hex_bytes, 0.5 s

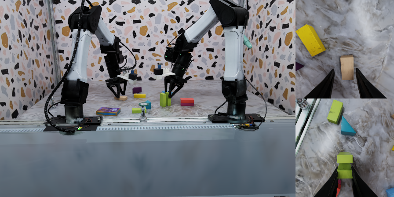R 95 294 1074, -38 91 -18, -44 0 90, 29. L -137 320 1176, 24 97 -8, -43 3 -90, 49. Camera 347, 0 28 96, 100 0 0

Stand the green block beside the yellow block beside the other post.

8067FF806800800800FFF80A80380B7F08037FA776
